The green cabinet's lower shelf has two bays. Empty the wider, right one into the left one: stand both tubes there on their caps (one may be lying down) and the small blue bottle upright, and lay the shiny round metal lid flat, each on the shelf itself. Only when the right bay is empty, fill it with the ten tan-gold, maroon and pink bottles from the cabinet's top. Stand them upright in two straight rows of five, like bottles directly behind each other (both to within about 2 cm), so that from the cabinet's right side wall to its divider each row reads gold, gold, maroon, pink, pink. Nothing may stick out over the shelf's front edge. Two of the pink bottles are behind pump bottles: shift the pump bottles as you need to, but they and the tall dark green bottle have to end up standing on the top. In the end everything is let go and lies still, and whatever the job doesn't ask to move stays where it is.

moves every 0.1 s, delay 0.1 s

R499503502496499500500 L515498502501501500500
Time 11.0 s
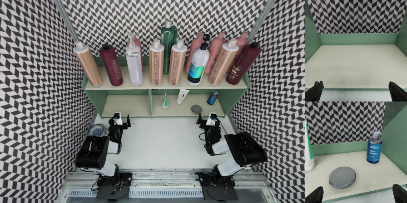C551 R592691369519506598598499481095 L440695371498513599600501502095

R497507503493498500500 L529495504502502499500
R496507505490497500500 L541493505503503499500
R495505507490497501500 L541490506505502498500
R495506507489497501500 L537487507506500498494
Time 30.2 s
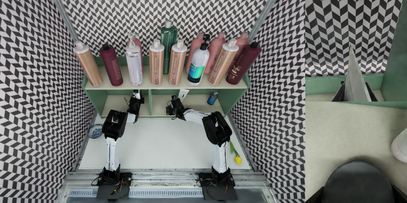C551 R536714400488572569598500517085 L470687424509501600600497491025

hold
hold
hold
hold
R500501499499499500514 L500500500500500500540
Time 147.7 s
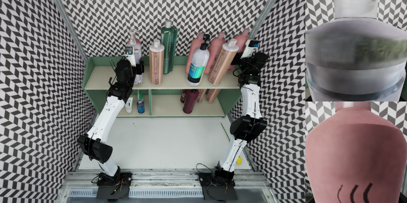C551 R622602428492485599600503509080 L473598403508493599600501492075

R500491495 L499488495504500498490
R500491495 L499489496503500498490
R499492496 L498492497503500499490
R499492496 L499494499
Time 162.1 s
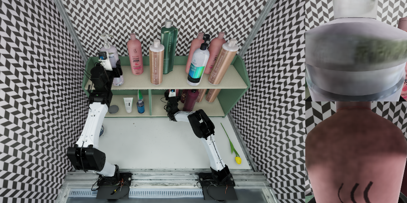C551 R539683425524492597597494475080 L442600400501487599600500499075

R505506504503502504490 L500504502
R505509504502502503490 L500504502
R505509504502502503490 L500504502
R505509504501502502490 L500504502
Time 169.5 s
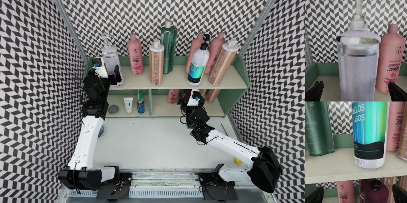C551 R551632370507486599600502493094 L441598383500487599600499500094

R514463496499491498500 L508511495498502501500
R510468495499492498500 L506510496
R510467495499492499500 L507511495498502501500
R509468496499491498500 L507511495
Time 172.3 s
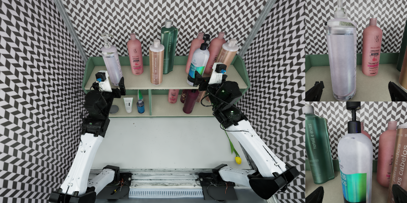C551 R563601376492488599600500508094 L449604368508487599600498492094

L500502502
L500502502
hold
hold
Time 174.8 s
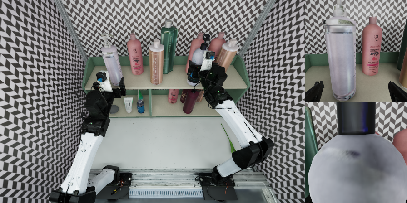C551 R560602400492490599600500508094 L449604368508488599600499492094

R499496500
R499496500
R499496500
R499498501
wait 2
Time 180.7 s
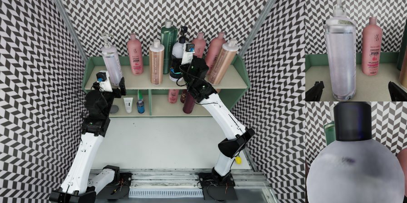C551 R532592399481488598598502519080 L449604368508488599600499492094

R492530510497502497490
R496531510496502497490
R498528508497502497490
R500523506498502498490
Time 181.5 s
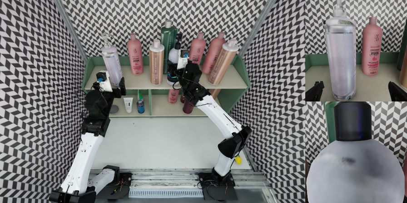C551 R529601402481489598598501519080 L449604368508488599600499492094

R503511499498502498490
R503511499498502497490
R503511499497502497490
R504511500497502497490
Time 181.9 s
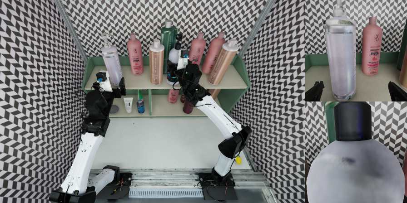C551 R529601402482488598598501519080 L449604368508488599600499492094

R503511500497502498490
R502511501497502498490
R501511502497501498490
R500511503497501498490
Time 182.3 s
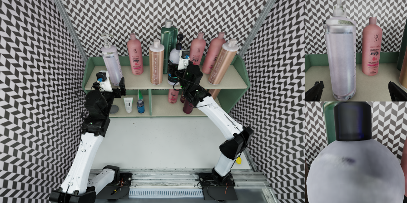C551 R530601401483488598598501518080 L449604368508488599600499492094

R499511503497500498490
R498510503497500497490
R498510503497500497490
R498510503497500498490
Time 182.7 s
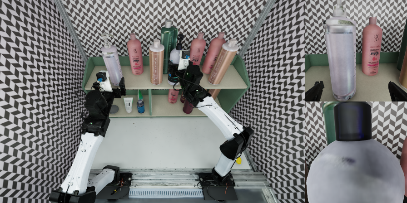C551 R530601401483488598598501517080 L449604368508488599600499492094

R498510503497500498490
R498510503497500498490
R498510503497500498515
R498510503497500498515
R498509503497500498513
R496516506495500497500
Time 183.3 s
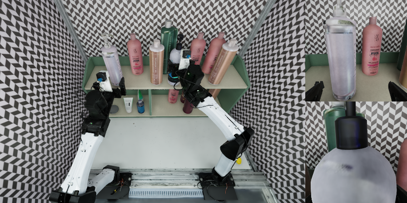C551 R532596399484484597599502517093 L449604368508488599600499492094

R493525510493500496500
R492526511493499496500
R492526511493499496500
R492524511494499496500
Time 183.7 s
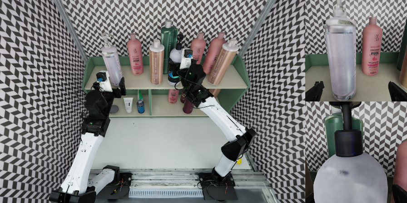C551 R532597399484485598599501517093 L449604368508488599600499492094

R493520509495499497500
R495513506497499499500
R498504501
R500498499
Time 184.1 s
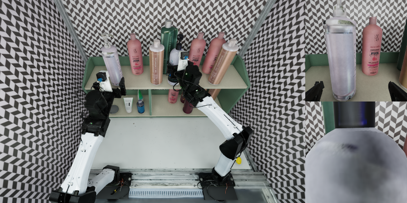C551 R530603401483491598599499517093 L449604368508488599600499492094

R504493485
R507488472502500502500
R512482459504501503500
R516468448506502505500
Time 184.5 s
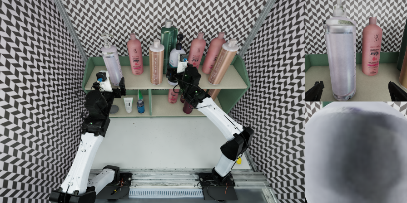C551 R530608398482495598598497517093 L449604368508488599600499492094

R508467448507502506500
R499474454507503505500
R484491468504503503500
R474505479501503501500
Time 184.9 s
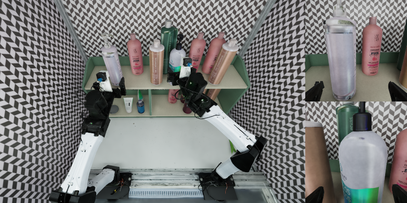C551 R529602385482491598598500518093 L449604368508488599600499492094

R471507483501503500500
R471507486501504500500
R481506492501504500500
R484501492502504501500
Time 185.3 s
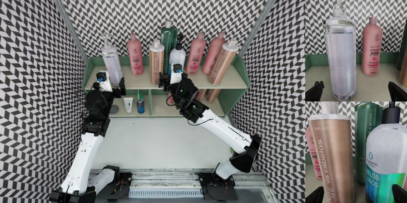C551 R516606378480492598598499520093 L449604368508488599600499492094

R488494491503504502500
R487490489503503503500
R487489489503502503500
R490487495503502503500
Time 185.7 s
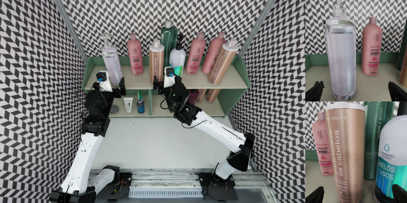C551 R510608376481492598598498519093 L449604368508488599600499492094

R494486499504503503500
R495487501503502503500
R494489500503502503500
R494489500503501503500
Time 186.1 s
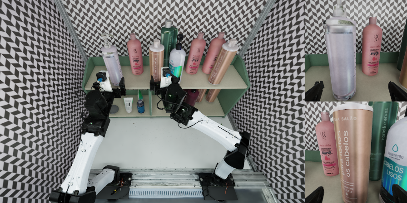C551 R507607377482491598598498518093 L449604368508488599600499492094

R493489500503501503500
R494489500503501503500
R497489499503501503500
R499489497502501502500
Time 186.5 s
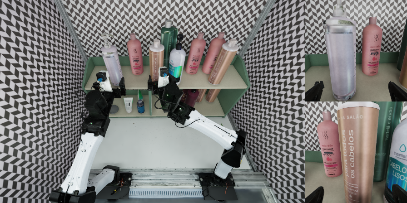C551 R505608378482491598598499518093 L449604368508488599600499492094

R501488497503501503500
R501487497503501503500
R501489497502501502500
R501490497502501502500
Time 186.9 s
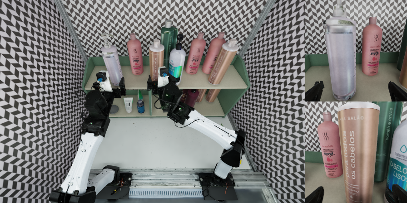C551 R505607377482490598598499518093 L449604368508488599600499492094

R501491497
R501495499
R501497500
hold
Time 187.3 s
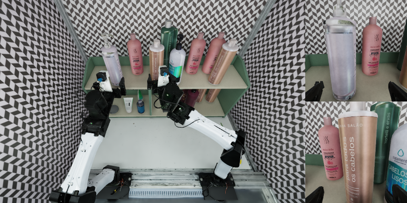C551 R505605377483489598599500517093 L449604368508488599600499492094

hold
hold
hold
R498500515
R496500529
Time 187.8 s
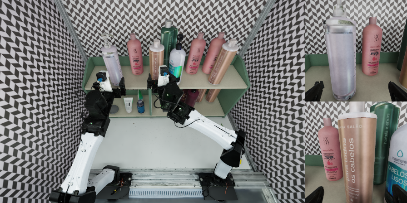C551 R505604377484488598599501517093 L449604368508488599600499492094

R494501538
R496507539498499498500
R494509532498498497500
R493508524498497498500
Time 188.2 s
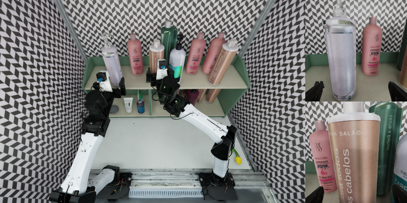C551 R504603388487486598599501514093 L449604368508488599600499492094

R493506519498496498500
R494506516498497499500
R496506514498497499500
R496507513497497499500
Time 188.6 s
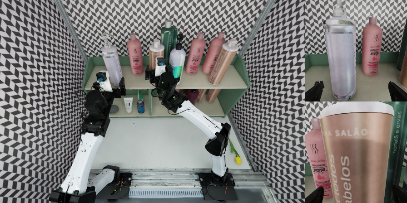C551 R503603394486486598599501515093 L449604368508488599600499492094

R496507513497498498500
R497507513497498498500
R497509512497498498500
R497510511497498498500
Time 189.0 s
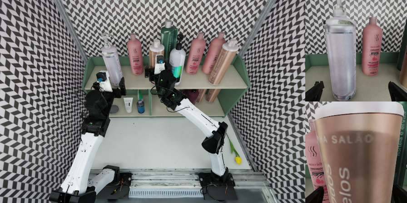C551 R502602396485486598599501515093 L449604368508488599600499492094

R498510508497498499500
R498508506498498499500
R499507504498498499500
R499507504
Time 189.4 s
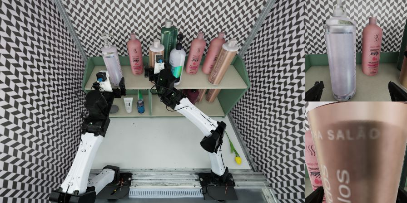C551 R502603398485487598599501516093 L449604368508488599600499492094

R499507504
R500507504
R500507504
R499507503
R498506501
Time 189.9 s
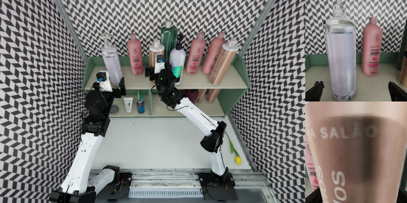C551 R502604399484487598599501517093 L449604368508488599600499492094

R498505500
R498504500
R499503500
hold
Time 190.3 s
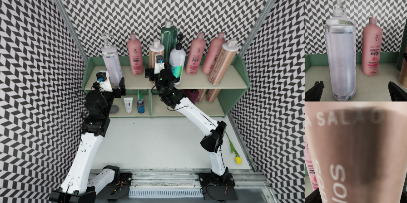C551 R502605399483488598599500517093 L449604368508488599600499492094

hold
hold
hold
hold
R501498500500500500460
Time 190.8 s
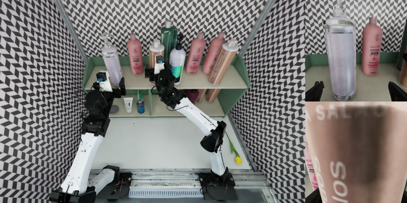C551 R501605399483489598599500517093 L449604368508488599600499492094

R501499500500500500460
R498499499500499500460
R500499499500500500460
R500499499500500500460
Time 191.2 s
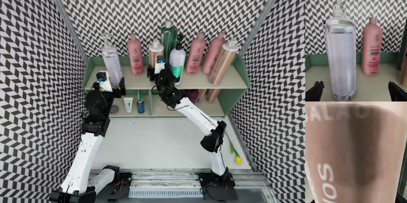C551 R502605399484489598599500516074 L449604368508488599600499492094

R500499499500500500460
R500485499506500501490
R500470499512500502490
R500470499512500502490
R501471498511500503490
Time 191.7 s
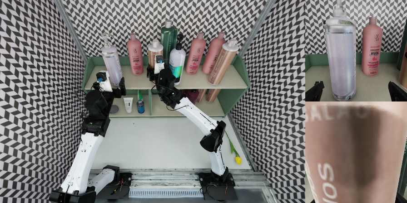C551 R501605400484487598599498516074 L449604368508488599600499492094

R503472495510499505490
R505472494509499506490
R505472495509500506490
R505472494509500506490
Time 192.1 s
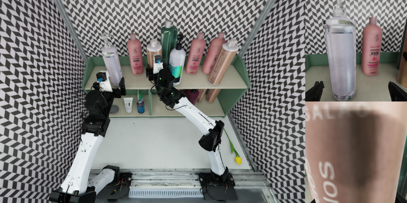C551 R500605400483487598599496517074 L449604368508488599600499492094

R505472494509500506490
R506473494508500507490
R507473493507500507490
R507473493507500507490
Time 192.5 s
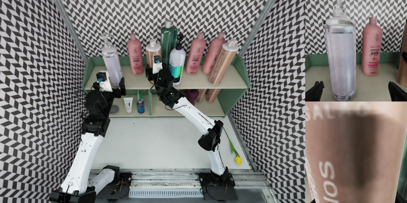C551 R500605401483486597598495517074 L449604368508488599600499492094

R508474492507500507490
R508474492507500507490
R508474492506500507490
R508476493506500507490
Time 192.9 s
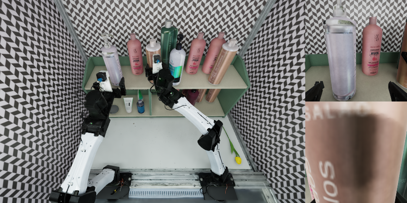C551 R500604401483485597599495516074 L449604368508488599600499492094

R507479493505500506490
R506483494504500505490
R506487495502500503490
R505490496
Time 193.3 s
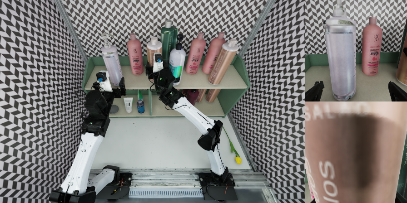C551 R500601400484480597599498516074 L449604368508488599600499492094

R505491496
R504493496
R503495497
R503496497
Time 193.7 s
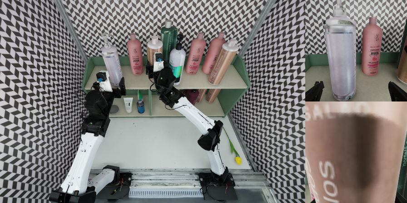C551 R501600400484480597599500516074 L449604368508488599600499492094

R503496497
R503496498
R503496498
R503496498
R503497498
R502497498
R502498498
hold
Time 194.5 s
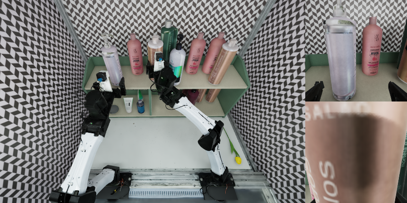C551 R501599399484479597599500516074 L449604368508488599600499492094

hold
R499503501
R498505502
R497506502
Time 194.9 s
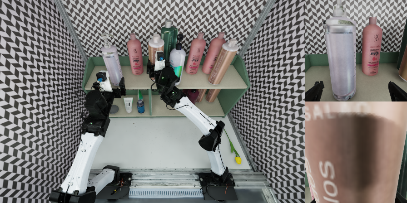C551 R502597399484479596599500516074 L449604368508488599600499492094

R497508492
R497510481
R502507469
R506495459502500503490
R510487454504501504490
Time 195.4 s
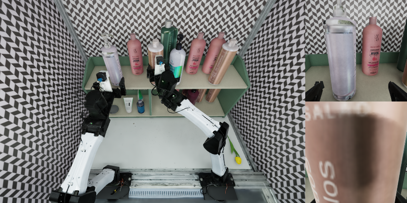C551 R502603394483484597599497517074 L449604368508488599600499492094

R515483453505502506490
R518487455505502505490
R518495458504502504490
R519509466502502502490
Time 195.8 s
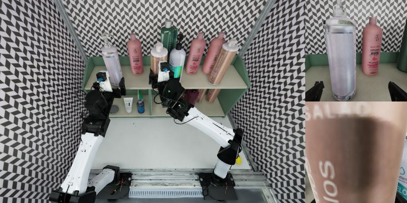C551 R507597375482480596598501518074 L449604368508488599600499492094

R519521474501501499490
R521533488
R522540499499500496490
R522542505498499496490
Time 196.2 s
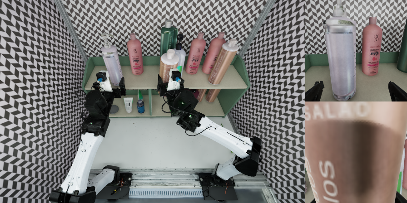C551 R516600367483478596598503518074 L449604368508488599600499492094

R522542509498498496490
R521540508499496497490
R519537505500495498490
R518536504500494499490
